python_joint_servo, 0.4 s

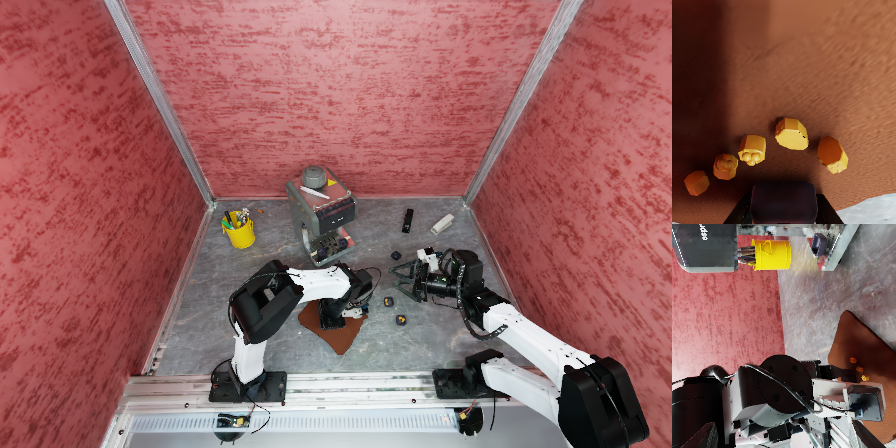R joints 16 58 25 8 -50 68, 234 -103 189, 34 89 -30, -7 -29 -95, 66. L joints -53 109 66 -61 -6 26, 174 101 22, -5 26 -96, -99 -17 0, 31. Camera -139 79 870, 64 -2 -77, -2 -100 1
right.servo_j([0.279, 1.019, 0.434, 0.135, -0.879, 1.188])
right.gripper.move(0.066)
left.servo_j([-0.927, 1.897, 1.153, -1.065, -0.111, 0.448])
left.gripper.move(0.031)

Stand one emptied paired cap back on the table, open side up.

left.servo_j([-0.923, 1.861, 1.184, -1.126, -0.107, 0.453])
left.gripper.move(0.021)
